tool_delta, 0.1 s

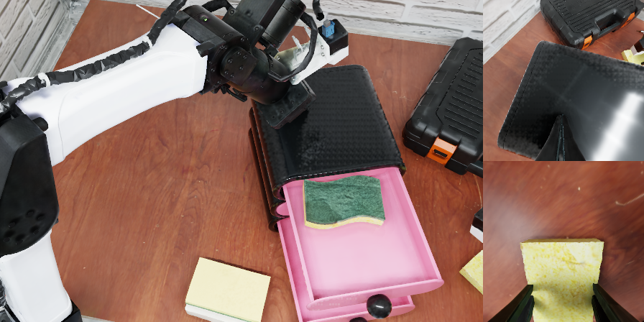R 425 753 251, -10 99 14, 79 0 61, 63. L 94 566 459, 56 79 27, 44 0 -90, 0. Camera 766, 1 84 54, 100 -1 0

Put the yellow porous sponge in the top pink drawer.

R500498486501499500460 L490501507500496499500
